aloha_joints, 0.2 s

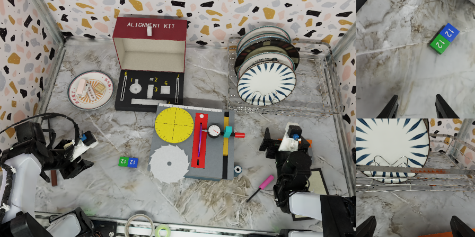R joints 3 88 10 61 8 -1, 351 -310 88, 96 -9 -26, -8 -100 5, 93. L joints 29 71 41 -56 30 79, 210 326 82, 33 -41 -85, -78 -63 0, 48. Camera -7 22 887, 43 2 -90, 8 -100 1
[0.512, 1.237, 0.721, -0.975, 0.522, 1.374, 0.51, 0.055, 1.535, 0.177, 1.067, 0.136, -0.022, 1.00]

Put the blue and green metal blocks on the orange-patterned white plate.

[0.309, 1.406, 0.778, -0.958, 0.622, 1.621, 0.52, 0.055, 1.535, 0.177, 1.067, 0.136, -0.022, 1.00]
